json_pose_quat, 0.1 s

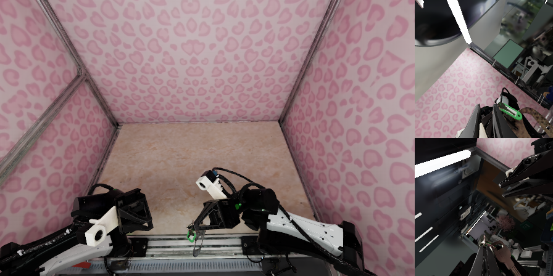R -13 -38 425, -50 77 40, 23 57 -79, 1. L -13 77 455, -47 -75 46, -66 -5 -75, 16. Camera -118 -65 885, 64 0 -77, -1 -100 -1
{"right": {"position": [-0.013, -0.038, 0.425], "rotation": [0.837, -0.465, -0.288, 0.020], "gripper": 0.001}, "left": {"position": [-0.013, 0.077, 0.455], "rotation": [0.455, 0.001, -0.518, 0.724], "gripper": 0.016}}

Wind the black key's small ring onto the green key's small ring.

{"right": {"position": [0.008, -0.040, 0.404], "rotation": [0.774, -0.535, -0.333, -0.051], "gripper": 0.000}, "left": {"position": [0.010, 0.081, 0.423], "rotation": [0.444, 0.081, -0.586, 0.673]}}
